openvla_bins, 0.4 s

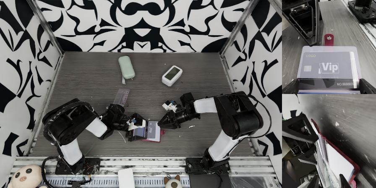R 104 160 827, -88 41 24, 43 50 75, 28. L 18 183 821, 92 24 31, -8 89 -46, 85. Camera 839, 1 -51 -86

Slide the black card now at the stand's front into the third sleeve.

128 129 129 127 128 127 79 128 128 128 127 127 128 223
